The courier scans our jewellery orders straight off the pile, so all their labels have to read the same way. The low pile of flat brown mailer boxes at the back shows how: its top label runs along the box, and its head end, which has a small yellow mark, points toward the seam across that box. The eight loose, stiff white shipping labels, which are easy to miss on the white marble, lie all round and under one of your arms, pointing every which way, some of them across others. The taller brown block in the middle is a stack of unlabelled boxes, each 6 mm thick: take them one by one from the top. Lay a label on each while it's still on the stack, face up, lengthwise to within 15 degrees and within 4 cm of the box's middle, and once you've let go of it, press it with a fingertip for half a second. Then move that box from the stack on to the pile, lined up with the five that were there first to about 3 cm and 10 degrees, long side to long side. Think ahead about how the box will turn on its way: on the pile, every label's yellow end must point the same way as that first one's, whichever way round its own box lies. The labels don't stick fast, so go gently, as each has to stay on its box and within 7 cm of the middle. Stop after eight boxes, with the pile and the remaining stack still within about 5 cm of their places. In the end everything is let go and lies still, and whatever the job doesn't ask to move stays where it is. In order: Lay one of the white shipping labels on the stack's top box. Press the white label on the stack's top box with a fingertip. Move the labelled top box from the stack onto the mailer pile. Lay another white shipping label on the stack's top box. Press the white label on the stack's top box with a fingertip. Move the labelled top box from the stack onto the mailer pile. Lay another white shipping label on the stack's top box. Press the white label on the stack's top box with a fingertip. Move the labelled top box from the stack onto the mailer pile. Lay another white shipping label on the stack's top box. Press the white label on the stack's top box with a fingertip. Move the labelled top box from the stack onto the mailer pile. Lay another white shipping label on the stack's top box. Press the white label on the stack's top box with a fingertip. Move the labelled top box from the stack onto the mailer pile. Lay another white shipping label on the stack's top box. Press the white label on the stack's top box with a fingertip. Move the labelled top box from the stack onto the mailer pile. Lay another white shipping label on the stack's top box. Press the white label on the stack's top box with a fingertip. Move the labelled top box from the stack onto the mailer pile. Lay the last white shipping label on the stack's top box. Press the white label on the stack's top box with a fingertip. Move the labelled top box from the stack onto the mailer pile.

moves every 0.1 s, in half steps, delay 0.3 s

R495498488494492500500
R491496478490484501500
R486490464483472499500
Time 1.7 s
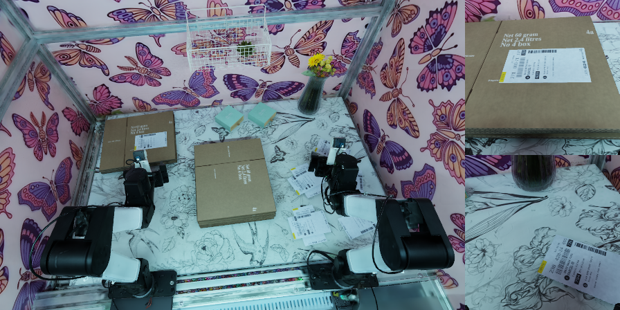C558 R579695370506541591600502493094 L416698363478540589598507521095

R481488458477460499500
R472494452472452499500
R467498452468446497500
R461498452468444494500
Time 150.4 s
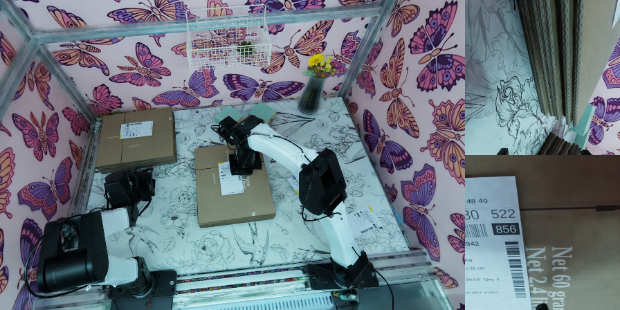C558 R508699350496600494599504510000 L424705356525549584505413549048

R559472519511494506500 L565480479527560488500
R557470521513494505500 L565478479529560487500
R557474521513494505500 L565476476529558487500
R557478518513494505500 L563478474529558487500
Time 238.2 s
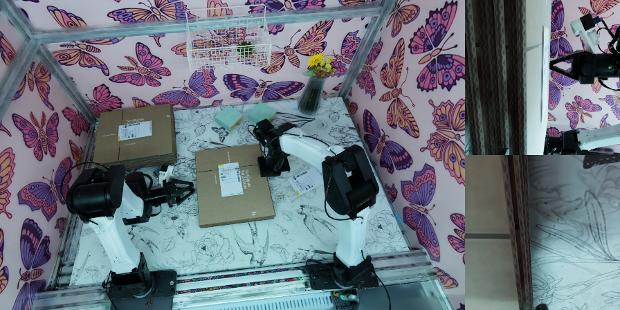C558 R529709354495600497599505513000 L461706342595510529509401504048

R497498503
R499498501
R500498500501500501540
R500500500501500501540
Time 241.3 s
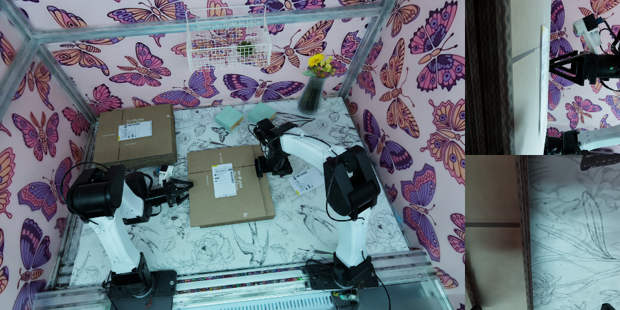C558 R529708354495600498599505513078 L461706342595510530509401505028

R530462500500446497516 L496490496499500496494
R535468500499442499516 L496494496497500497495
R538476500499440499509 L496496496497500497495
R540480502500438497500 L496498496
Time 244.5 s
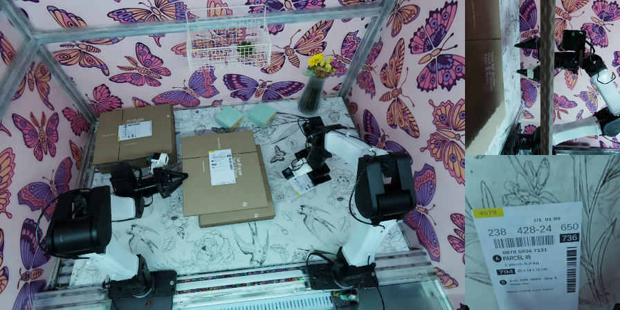C558 R564710356499600500460500592094 L460683342596504529503400503006

R502516490493496498500
R500516489493498498500
R500516489492498500500
R502514490493498498500
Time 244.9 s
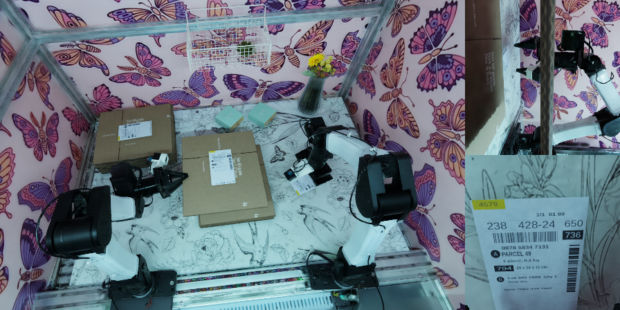C558 R565710356499600501457499590094 L460683342596504529503400503006

R502514490493498498500
R502512490493500498500
R500510492
R502504493
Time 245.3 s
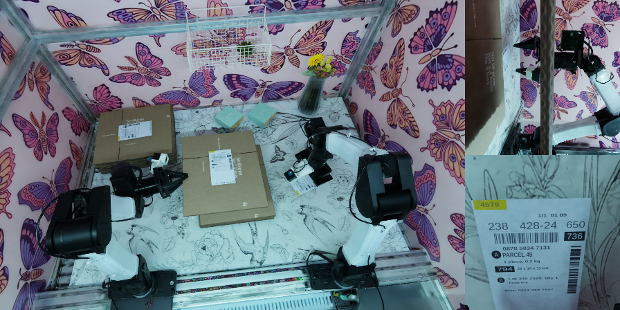C558 R565711356499600500456500590094 L460683342596504529503400503006

R502502496
hold
hold
hold
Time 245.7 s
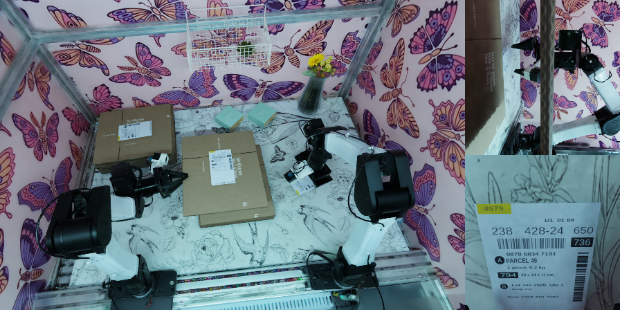C558 R565712355500600498456502590094 L460683342596504529503400503006

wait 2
R501510501
R504520504
R504528504
R504528507
R502524509
R501522513507500502500
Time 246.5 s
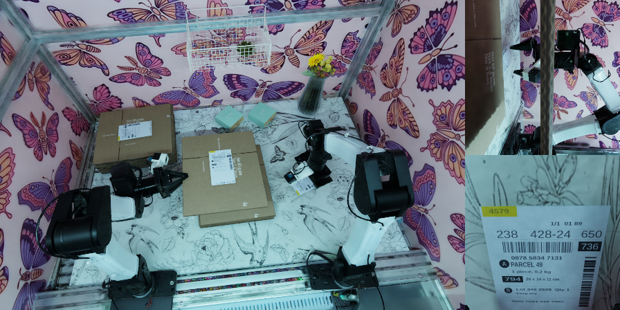C558 R565715354500600495456505590094 L460683342596504529503400503006

R501518513507500502500
R501520513507500502500
R501522513
R501516510
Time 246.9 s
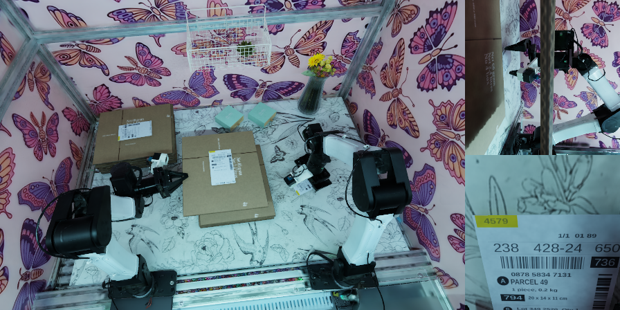C558 R566718353500600495457505590094 L460683342596504529503400503006

R500512506
R501508501500498500495
R501508501500498500495
R500508500499498501494
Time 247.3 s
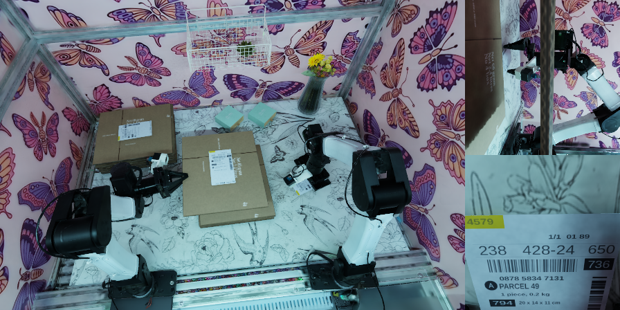C558 R565719355500600498457502590093 L460683342596504529503400503006

R501508499499500501494
R503508497499500501494
R502508496497500500494
R502508496497500500494
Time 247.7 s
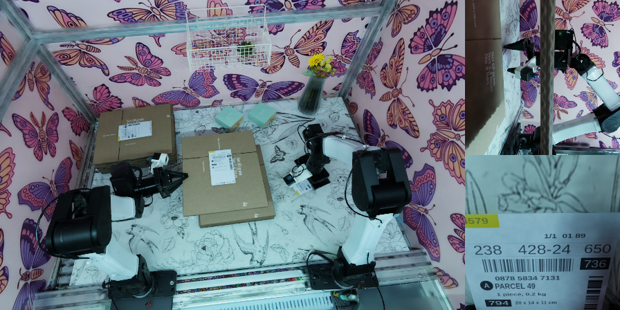C558 R565719355500600498456501590086 L460683342596504529503400503006

R502508496497500500494
R502508496497500500494
R502506496497500500494
R502506496497500500494
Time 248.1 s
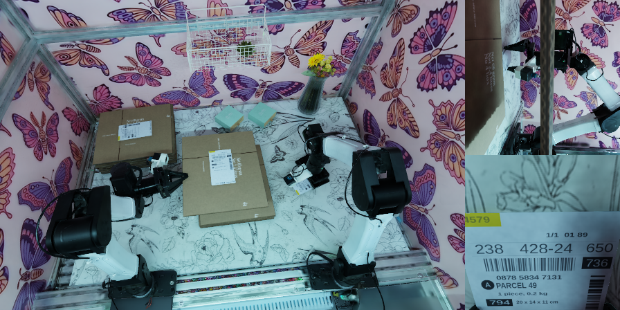C558 R565719356500600498456501590077 L460683342596504529503400503006

R502508496497500500495
R502506496497500500495
R502504496497500500507
R502504496
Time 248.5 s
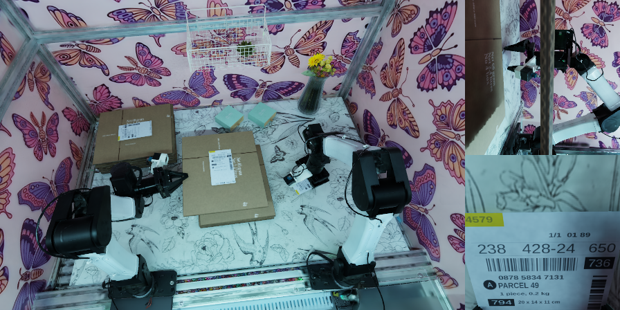C558 R566719356500600498456501590076 L460683342596504529503400503006

R502504496
R502502496
R502502496
R500502497
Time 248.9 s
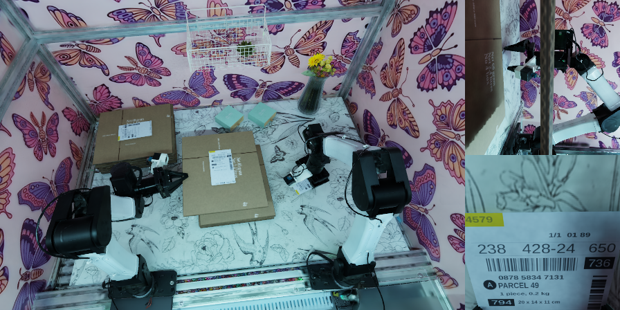C558 R566719356500600498456501590076 L460683342596504529503400503006

R500500500500500500500
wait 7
R500496500 L490500507500490500495
R500492500 L478500512500480500495
R500478500 L461502522500466500495
R500462500 L449504528497454500495
R492442500500510500500 L442500534500448500495
R480422505503518500500 L439498537500444500495
R463412513508534500500 L436492540504442502495
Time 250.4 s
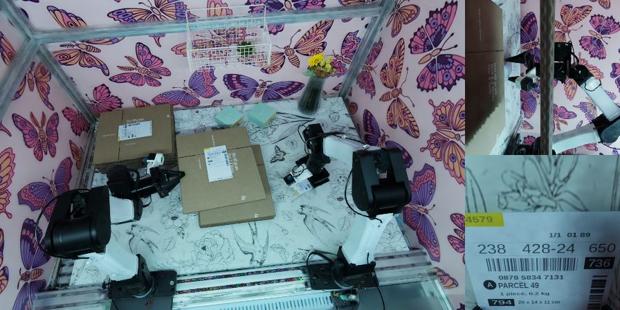C558 R566718354500600496457504590076 L455684345590504544502400505006

R449408512511546500500 L433490540504440502495
R435414506511554500500 L430486539506440503495
R432418506511560500500 L429482538506440503495
R429426505511562500500 L426482538507438505495
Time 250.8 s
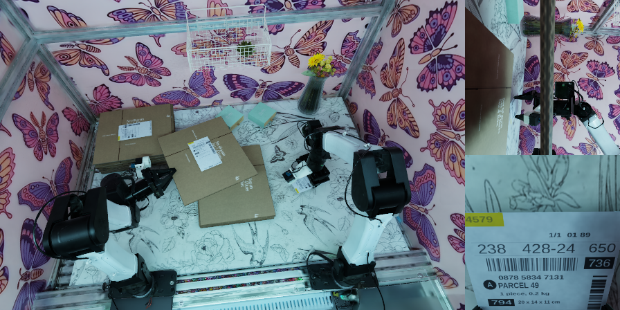C558 R563713354501600493467507594076 L447685351577506564501400508006

R426434505511564500500 L426484538507438505495
R423444505511566500500 L425484536506438503495
R422456504511566500500 L425484536507438502495
R422468504510568502500 L425480534508438503495
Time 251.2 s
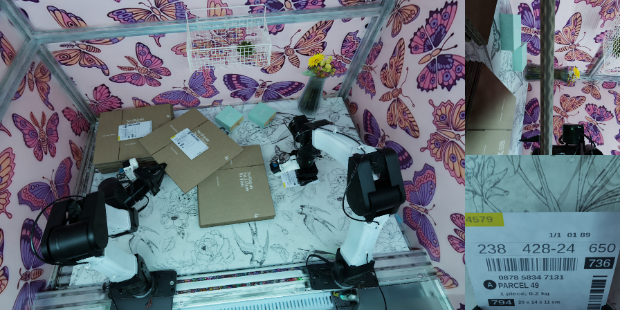C558 R551705354501600494495506600076 L436686357553508584500400510006

R422478507508568500500 L426480532508438503495
R420480508507568502500 L428480531507438505495
R419478509510568502500 L425480531507438505495
R418476508511568503500 L422478533508436503495
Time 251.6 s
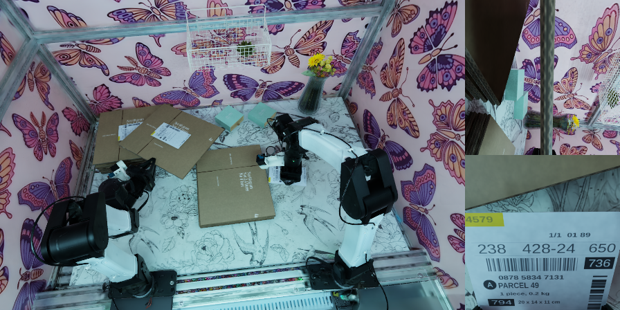C558 R540704352502600494524506597076 L425686363527510596499401510006

R416476506511566503500 L419478536508436503495
R415478508511566503500 L421484535506436503495
R413478509510566505500 L419482531506436503495
R415478508510568505500 L430490524504442502495
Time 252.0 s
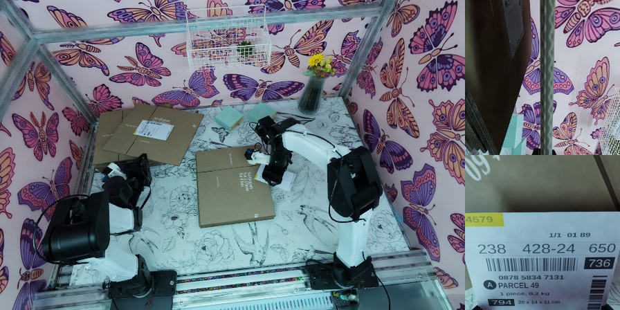C558 R528704352502600494551504586076 L415685369499510600499400510006

R415478508510568505500 L437502517501450501495
R415478505510566505500 L457520507500466500495
R414476503510566505500 L475528499500478500495
R414476503510566505500 L489528497500488500495
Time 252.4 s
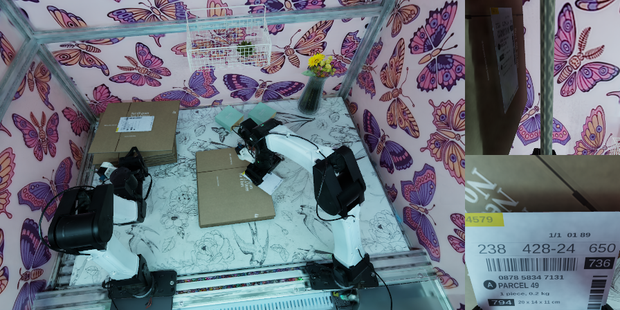C558 R517705352502600495574502568076 L405686373474509596498400509006

R412476502508566506500 L499518499504494502495
R414478501508566506500 L501508499507496502495
R415482499508566506500 L501510499
R424492497507558505500 L500504497503496500514
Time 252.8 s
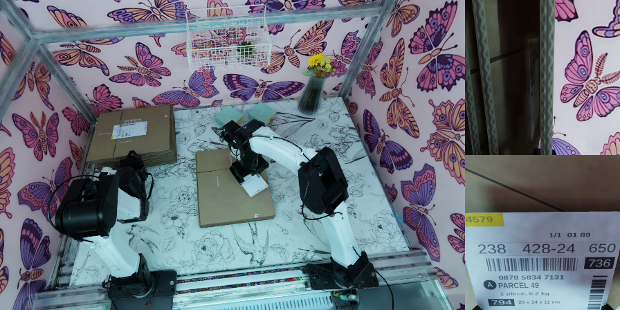C558 R505705352502600496590500544076 L403692373468512594497401512006

R431502498507550505500 L502500496503496500514
R453508499505534506500 L501500499485496498514
R469508501507522507500 L501500501468498494500
R477496505508514509519 L501496504455498492506
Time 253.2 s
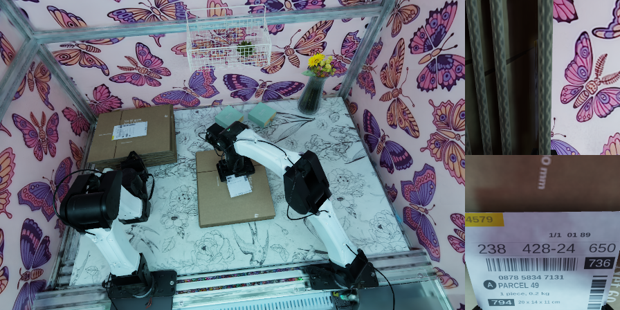C558 R496707351502600496598498522076 L402693373467511594497401511019

R480494505507508507519 L503498503448500491505
R480490505507506507512 L503530494435500489507
R480492505507504507500 L505558485424500488505
R480478505507502507500 L510566472423500487500
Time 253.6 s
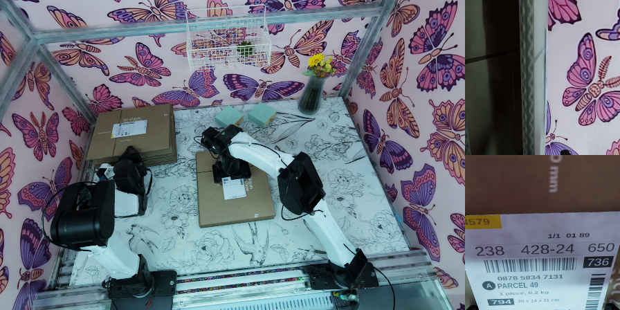C558 R494709350502600496599498514094 L402686377468523592494403523027

R481464506507502507500 L512558462424500488500
R481456506508502506500 L514550444442500490500
R481452506508502506500 L514540433462500494500
R483458505507500505500 L514532435476500498500
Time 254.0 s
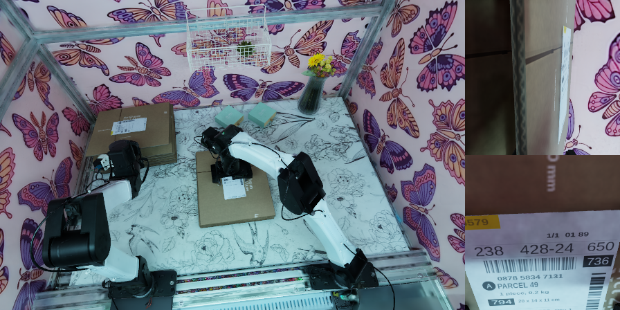C558 R494709350502600496599498513094 L402689378469548582490413548030

R486468499505500506500 L514522444485500498500
R485476498504500507500 L510516455489500500500
R483480496504500510500 L510516458492500500500
R482480495502500511500 L509516459492500500500
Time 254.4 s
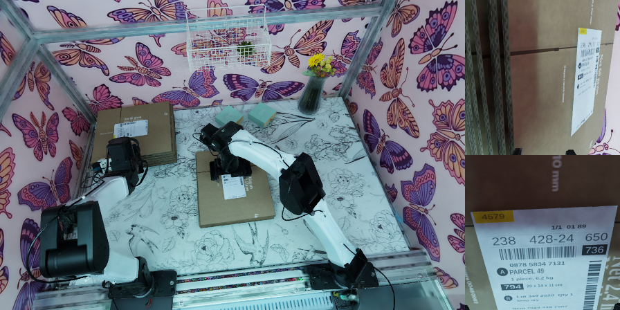C558 R493705351501600497599499512094 L403692371470559575488420559030

R480478496504500513500 L510514461492500500500
R477470502508500514500 L510512469493500501500
R474466502508500517500 L508512476494500500500
R472460499508500523500 L506514480493500501500
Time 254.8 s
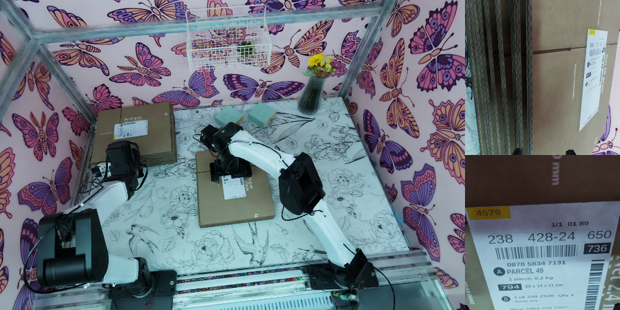C558 R493707350501600495599500512094 L403693367470560574488421560030

R472454502509500522500 L506514480493500501500
R473446506510500520500 L506512480493500501500
R474446510512500519500 L506512480493500501500
R477448510512500516500 L505510485
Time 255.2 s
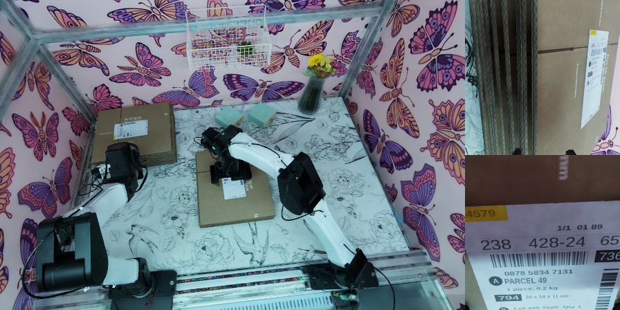C558 R493709348499600493599502512094 L404692366470560574488421559030

R480448508511500515500 L502506490
R480448508511500515500 L499504493
R483452508511500512500 L499502496
R486466505508500509500
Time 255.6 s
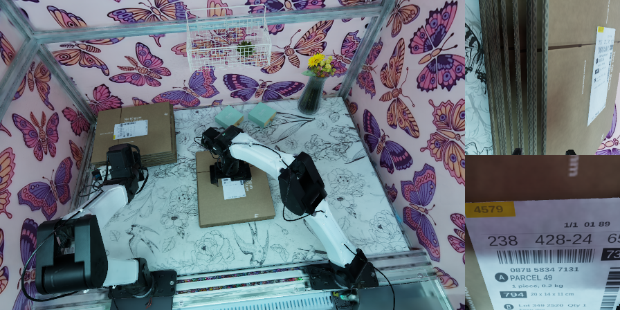C558 R492708349496600494599505512094 L405694364471562573488422562030

R491484502504500504500
R496500501
R499504501
R499504501
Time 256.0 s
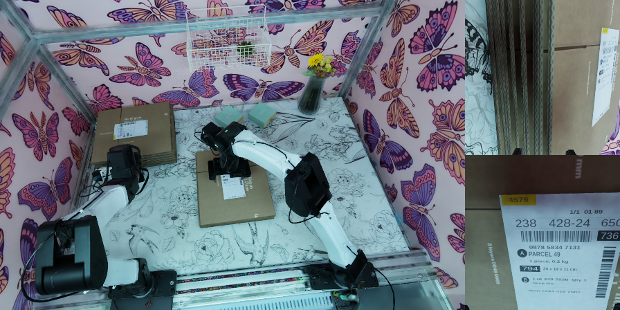C558 R490702349492600498599509512094 L405694364470563572488423562030

R499504501
R499504501
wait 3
R500504500
R500504500
R500506500
R500506500
R501506499
R501506499
R501506499
R501506499
R501506499499500499460
R501508499499500499460
R501508499499500499460
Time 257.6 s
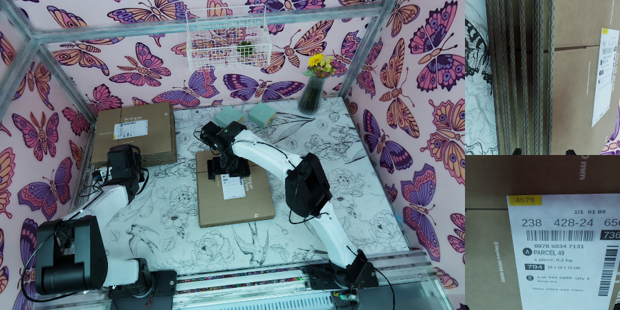C558 R490702350491600498599509512094 L405694364470563572488423562030

R501508499499500499477
R501508499499500499487
R501506499
R501504499
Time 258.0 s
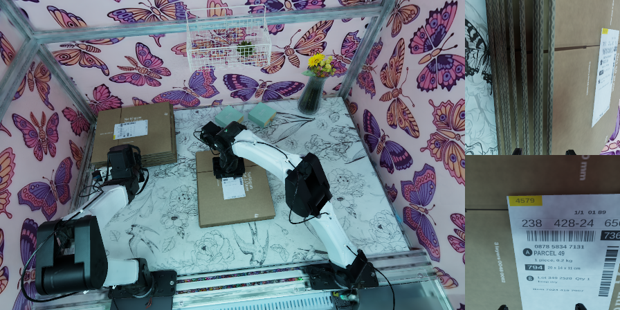C558 R490702350491600498599509512034 L405694364470563572488423562030

hold
hold
R501520499
R499532499
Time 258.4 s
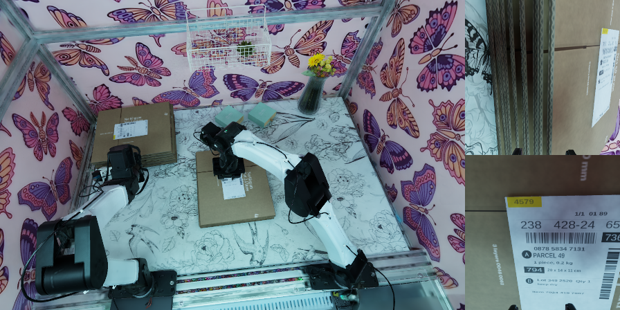C558 R490703350491600498599509512033 L405694364470563572488423562030

R500534497
R497532500
R497530503
R497530503
R497528503
